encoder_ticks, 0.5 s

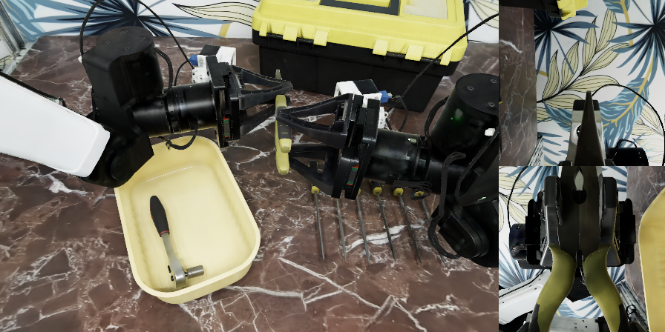R joints 23 89 25 64 -51 90, 274 -43 182, 26 96 -1, -2 -1 -100, 58. L joints -30 109 50 58 45 -90, 352 -37 179, 25 -97 -2, 2 -1 100, 20. Camera -9 -10 481, 63 3 -78, 3 -100 -1
2313,3062,2328,2774,1467,3076,58,1706,3285,2612,2711,2556,1026,20

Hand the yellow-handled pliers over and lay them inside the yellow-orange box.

2313,3062,2328,2775,1467,3076,82,1706,3285,2612,2711,2556,1026,0
